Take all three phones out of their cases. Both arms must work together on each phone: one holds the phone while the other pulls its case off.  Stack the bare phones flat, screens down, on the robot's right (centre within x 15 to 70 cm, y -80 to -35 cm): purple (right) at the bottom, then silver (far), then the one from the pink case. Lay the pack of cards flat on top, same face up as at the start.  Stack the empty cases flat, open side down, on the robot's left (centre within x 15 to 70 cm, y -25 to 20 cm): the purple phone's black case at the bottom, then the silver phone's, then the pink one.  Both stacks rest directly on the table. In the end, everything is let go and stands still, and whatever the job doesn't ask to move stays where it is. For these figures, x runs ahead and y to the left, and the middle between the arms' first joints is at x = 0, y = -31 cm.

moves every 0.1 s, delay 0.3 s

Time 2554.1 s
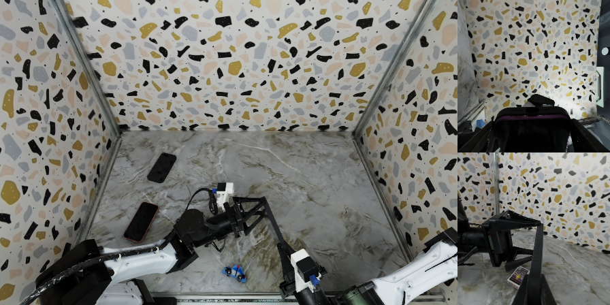C549 R531644305461497592591487539010 L525649333593485535486401493074

R483506482495490504491 L510496504
R482506482495490504491 L510495504
R482505482495490504491 L510495504
R482504482495490504491 L510495504
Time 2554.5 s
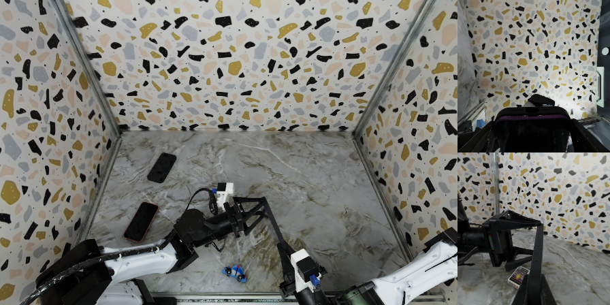C549 R531644305461497592591487539010 L525649333593485535486401493074

R482504482495490504491 L510494504
R482504482495490504491 L510494504
R482504482495490504491 L511494505501500500490
R482504482495490503491 L512494505
